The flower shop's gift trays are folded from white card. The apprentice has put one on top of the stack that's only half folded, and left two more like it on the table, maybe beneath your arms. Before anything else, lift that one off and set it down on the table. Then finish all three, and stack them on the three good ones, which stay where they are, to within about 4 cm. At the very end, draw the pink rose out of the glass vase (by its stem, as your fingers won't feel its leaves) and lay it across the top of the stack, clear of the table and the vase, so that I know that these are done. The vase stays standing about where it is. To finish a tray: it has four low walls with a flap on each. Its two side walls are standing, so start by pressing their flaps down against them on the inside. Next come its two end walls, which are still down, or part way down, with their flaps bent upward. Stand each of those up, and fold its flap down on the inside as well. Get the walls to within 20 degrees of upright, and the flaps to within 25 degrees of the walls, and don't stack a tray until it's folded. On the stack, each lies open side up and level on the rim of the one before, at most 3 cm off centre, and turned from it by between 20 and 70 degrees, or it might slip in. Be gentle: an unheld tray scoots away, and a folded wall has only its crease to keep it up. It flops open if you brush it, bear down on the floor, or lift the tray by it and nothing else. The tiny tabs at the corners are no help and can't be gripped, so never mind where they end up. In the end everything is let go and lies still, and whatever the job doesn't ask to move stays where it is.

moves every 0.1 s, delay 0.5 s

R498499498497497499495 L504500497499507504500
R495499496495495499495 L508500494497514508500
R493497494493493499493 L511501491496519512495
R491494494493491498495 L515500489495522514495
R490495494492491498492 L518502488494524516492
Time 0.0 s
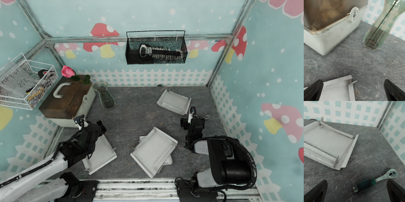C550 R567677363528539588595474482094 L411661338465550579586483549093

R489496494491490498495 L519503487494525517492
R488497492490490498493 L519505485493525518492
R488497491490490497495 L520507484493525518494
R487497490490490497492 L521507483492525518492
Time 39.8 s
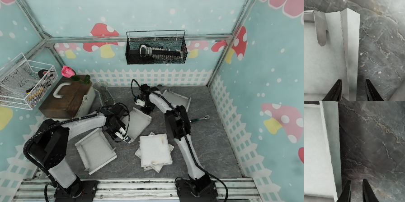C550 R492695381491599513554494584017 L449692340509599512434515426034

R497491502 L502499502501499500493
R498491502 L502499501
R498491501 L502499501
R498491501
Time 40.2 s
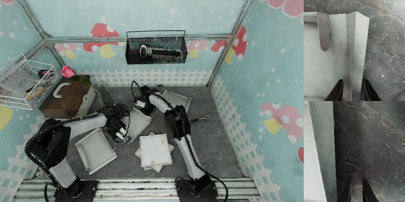C550 R492697381491599513554494584017 L449694341510599513435516426028

R498491501
R499492501 L500499502501500500495
R499494501 L500499502501500500495
R499498500 L500499501501500500492
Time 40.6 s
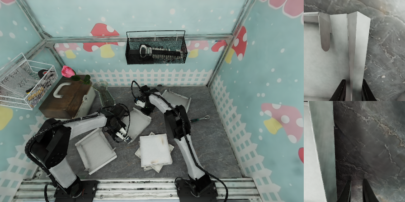C550 R491697381490599514554494584017 L450693341510599513435516426021

R500500500 L499499501500500500493
L499499501500500500494
L499499501500500500495
L499499501500500500495
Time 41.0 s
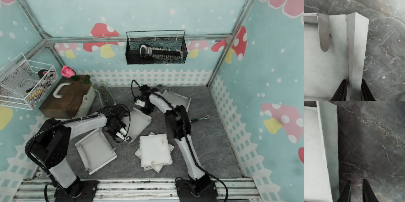C550 R491695382489598515553493584017 L450693341510599513435517425016

L499499501500500500495
R498500497 L500498501500500500506
R496500495 L501496502
R494500492 L501496502
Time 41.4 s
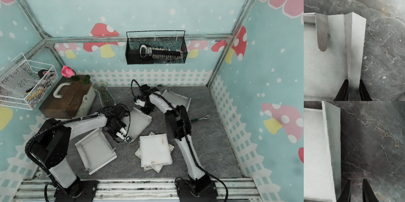C550 R491695382489598515553493584017 L450693341510599513435517425013

R493500490 L501496501
R492499489
R493499491
R495499493
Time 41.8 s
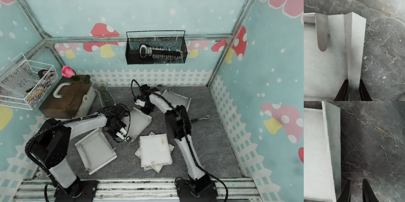C550 R491695382489598515553493584017 L450693341510599513435517425013

R496499494
R497497496
R498494497
R499491497
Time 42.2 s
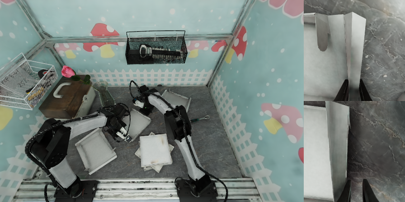C550 R489694379489598515552493585017 L450693342510599514436517425013

R498488497
R498488498
R497490497
R496491496
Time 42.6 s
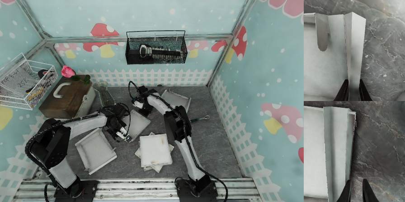C550 R488694378489598515552493585017 L450692342510599513435517425013

R495493495
R495496494
R497500494
R499504495
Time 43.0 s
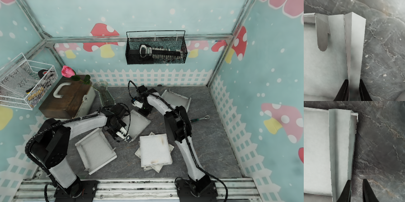C550 R487692377489598515552493585017 L450692342510599513435517425013

R501505496499502498500
R501504498
R501503499
R501503499
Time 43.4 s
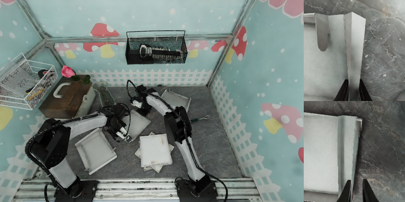C550 R485690376488598516552493585017 L450692341510599513435517425013

R501503499
R501503499
R501503499
R501503499
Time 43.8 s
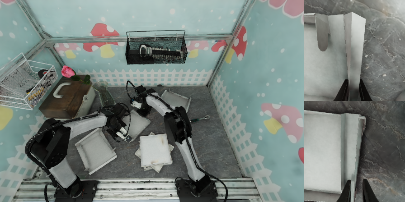C550 R485690375488598515552494585017 L450692341510599513435517425013

R502503499
R501502499
hold
hold
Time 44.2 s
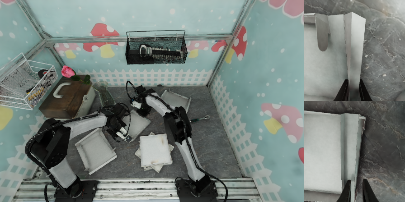C550 R485690375489598515553493584017 L450692341510599513435517425013

hold
R499503500
R498506498
R498509498
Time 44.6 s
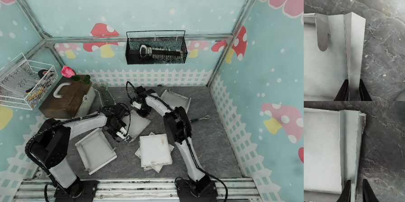C550 R486691374490598515553493584017 L450692341510599513435517425013

R498510498
R498509499
R499509501
R499506502
R499505502
R499504501
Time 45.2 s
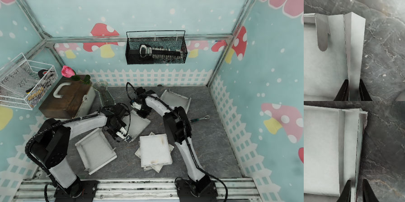C550 R486694374490598514553493584017 L450692341510599513435517425013

R499503501
R500503501500500500495
R501502502500500500495
R501502502500500500493
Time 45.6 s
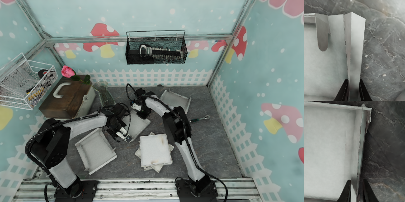C550 R485695374490598515553493584017 L450692341510599513435517425013

R502503501499500500494
R501502501499500500495
R501502501499500500495
R501503500499500500495
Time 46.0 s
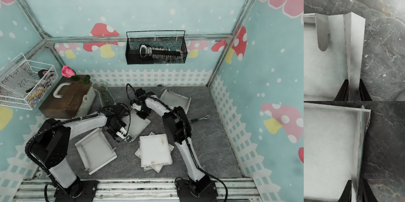C550 R485695374490598515553492584013 L450692341510599513435517425013

R501503500 L501500502
R501502500 L501500502
R501502500 L501500502
R500500500499500500506 L501500502
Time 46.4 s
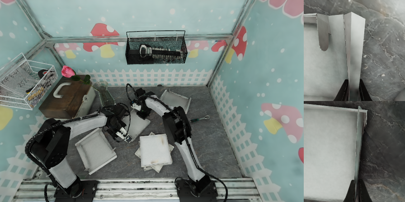C550 R485695374490598516553492584003 L450692341510599513435516425013

R500497500
R499497500 L503496505499500502500
R499498500 L505493507496500504500
L506492510494500506500
R500501498 L506496508492500507500
R498502495 L503500505491500508500
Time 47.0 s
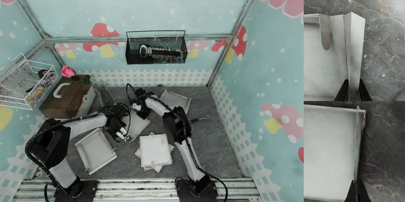C550 R485695375490598516553492584003 L450692341510599513435516425013

R498502494 L500502502491499508500
R498502494 L497504498493499507516
R498502495 L494506495495499506516
R498502497 L492507492495499505510
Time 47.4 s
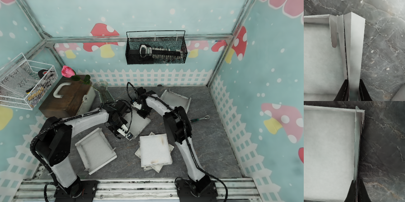C550 R486693376489598517554491583003 L453688346508599510435512425012

R499501501 L493508490495499505500
R500501503 L493508491495499505500
R500500504 L494508491495499505500
R500500503 L495499491495499504500
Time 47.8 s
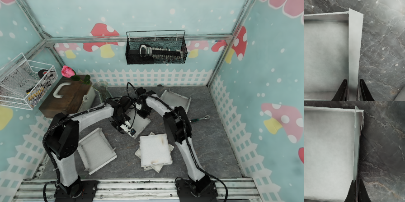C550 R486694374490598515554493584003 L455687348506600508434510425026

R500500503 L496488493496500503500
R501500503 L496479493498499501500
R501500502 L495477492499498500500
R501500502 L490482484500497500500
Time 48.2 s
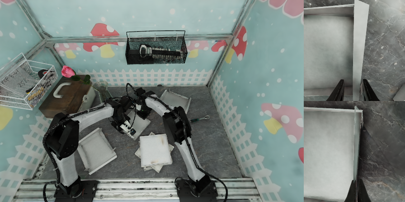C550 R485694374490598514553493584003 L453688347502600505434506425026

R501500502 L487482480501496499500
L486488480502496499495
L487495483501496499495
L492504490501496499492
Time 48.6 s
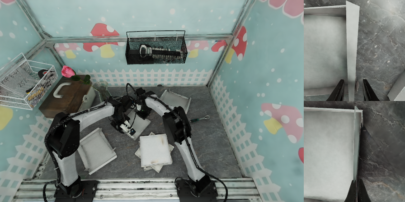C550 R485694374490598514553493584003 L453686346500600502435502424026

L496509497502497499495
L501509502503499498500
L502509505504499498500
L505508508503499498500
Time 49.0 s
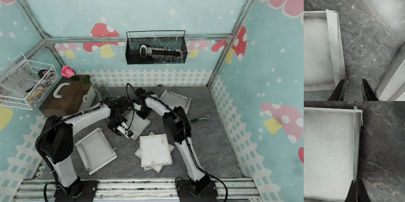C550 R485694374490598515553493584003 L449683340500600501437501422022

L506508510
L507506512
L509504515
L511500517503500498500
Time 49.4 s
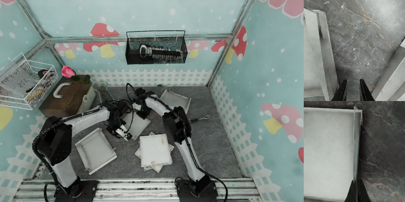C550 R485694374489598515553493584003 L448687339499600501439500421017

L511499516
L510499514
L509499512
L507500509
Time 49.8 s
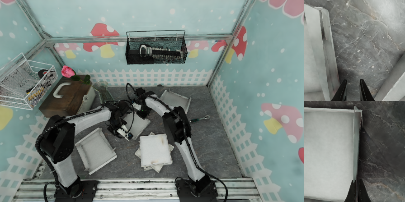C550 R485694374489598515553493584003 L449689341499600501439501421017

L506500506
L505500505
L504500504
L503502502
